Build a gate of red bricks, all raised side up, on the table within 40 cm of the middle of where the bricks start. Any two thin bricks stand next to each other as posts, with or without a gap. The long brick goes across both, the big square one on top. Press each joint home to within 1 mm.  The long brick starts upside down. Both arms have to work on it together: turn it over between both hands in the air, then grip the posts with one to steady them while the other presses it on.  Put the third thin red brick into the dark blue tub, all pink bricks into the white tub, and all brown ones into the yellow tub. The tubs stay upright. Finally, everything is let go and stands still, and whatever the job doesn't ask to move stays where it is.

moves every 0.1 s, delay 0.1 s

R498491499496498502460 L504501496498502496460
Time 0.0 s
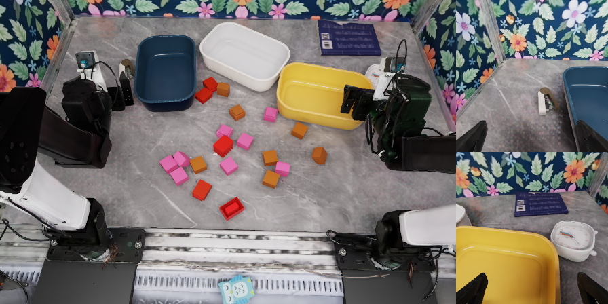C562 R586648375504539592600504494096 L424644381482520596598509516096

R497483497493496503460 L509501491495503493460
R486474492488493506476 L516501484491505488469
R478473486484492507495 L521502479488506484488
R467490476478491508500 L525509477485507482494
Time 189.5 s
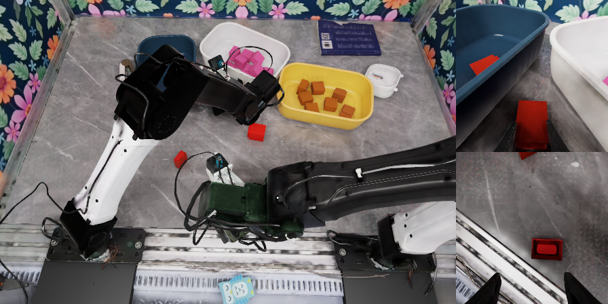C562 R502656300470591530582508556067 L488671396448539576583501556032

R515515507504502491500 L499471500
R515514507504502491500 L500464501
R514513506503501492500 L502459502
R511508504502501494500 L504457504503500497490
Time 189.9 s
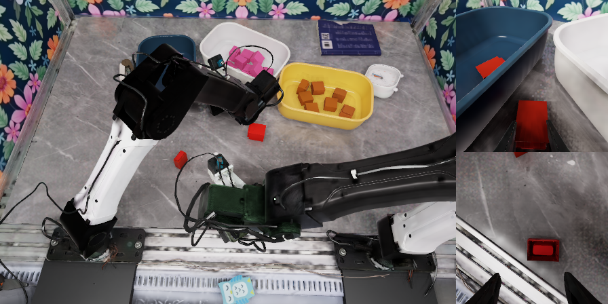C562 R504658301475591533583503556067 L487669395447540575583506556031

R508504503501501496500 L504458504504500496490
R504502501 L503465503504500496490
R502501500 L503468502504500496490
L503469503504500496490
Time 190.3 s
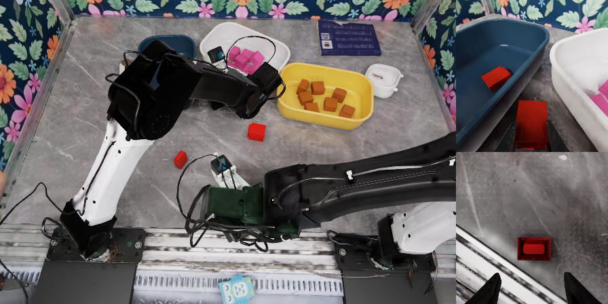C562 R506659302478591534584500555067 L487665395447540575583506556031

L503468503504500496490
L504465504504500496490
L504464504505500495490
L504467504505500495490
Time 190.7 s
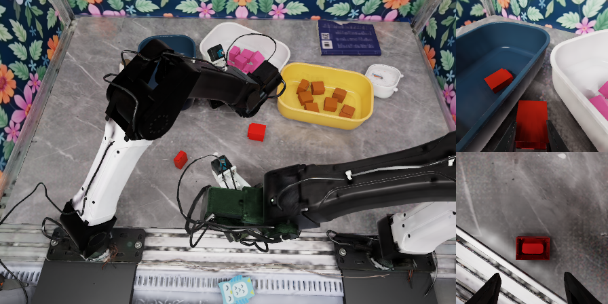C562 R506659302479592534584499555067 L487663395447540575583507556031

L503471503505500496490
L503474503504500496490
L503475503504500496490
L504475503505500496490
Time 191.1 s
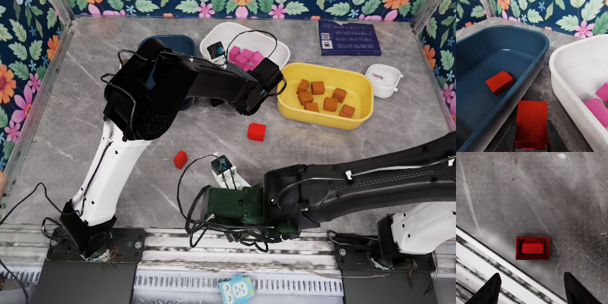C562 R506659302479592534584499555067 L487662395447540574583507556031

L504475504505500495490
L504477504505500496490
L503484503503500497490
L501494501
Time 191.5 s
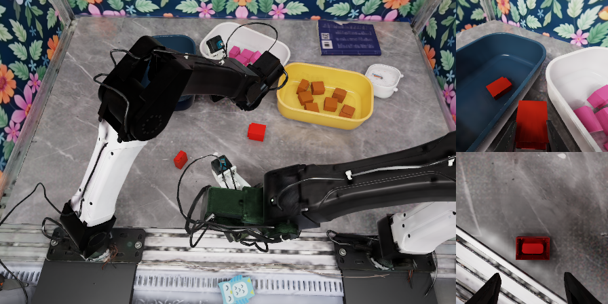C562 R506659302479592534584499555067 L488656396448539576583502556031

hold
L499504499
L499504499
L499504499
L499504499
L499504499
L499504499
L499503499
L499503499
L499503499
L499503499
L499503499
L499503499
L500503499
